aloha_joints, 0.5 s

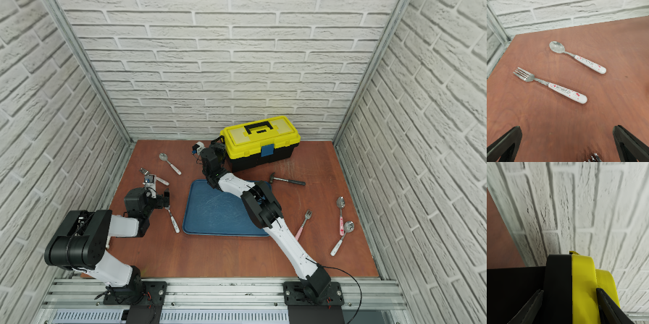R joints 42 154 124 28 55 -86, 593 36 149, 97 -23 -5, 4 -5 100, 53. L joints 1 92 21 44 -3 8, 380 318 68, 89 6 -46, 0 -99 -13, 90. Camera -121 -58 895, 62 -1 -78, 0 -100 1
[0.024, 1.598, 0.361, 0.768, -0.051, 0.135, 0.98, 0.731, 2.691, 2.157, 0.483, 0.952, -1.493, 0.57]

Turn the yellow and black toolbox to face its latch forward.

[0.024, 1.598, 0.361, 0.768, -0.051, 0.135, 0.97, 0.719, 2.751, 2.163, 0.581, 1.085, -1.582, 0.50]
